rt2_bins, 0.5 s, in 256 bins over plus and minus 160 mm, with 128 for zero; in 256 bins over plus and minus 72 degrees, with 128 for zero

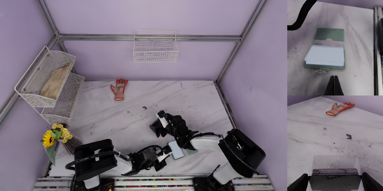R 319 -31 86, 64 60 -48, 68 -73 0, 85. L 134 -76 50, 33 -82 -47, -93 -37 0, 0. Camera -114 67 889, 63 -2 -78, -1 -100 1

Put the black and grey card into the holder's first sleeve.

0 128 128 129 128 128 128 43 128 128 128 128 128 128 255
